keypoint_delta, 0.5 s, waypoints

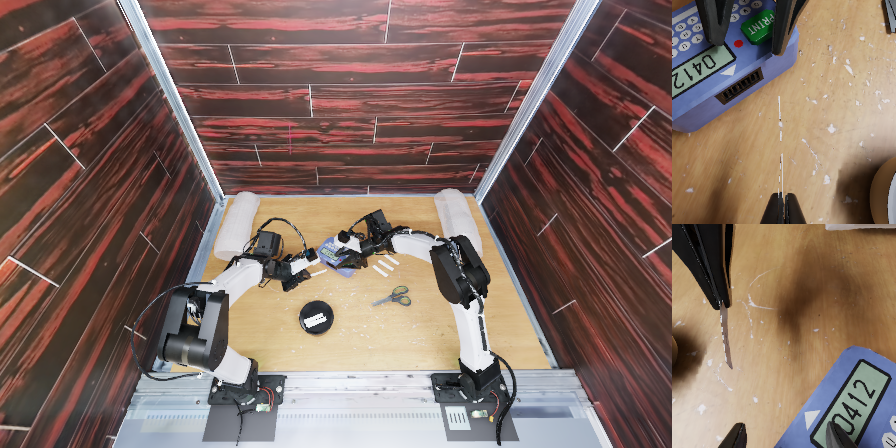R 8 799 496, -86 50 -12, -10 6 99, 43. L -99 793 430, 63 74 24, 34 1 -94, 0. Camera 876, 0 77 63, 100 1 0

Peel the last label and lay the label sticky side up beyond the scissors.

R485500458510488469488484474 L498501493505496487511497479
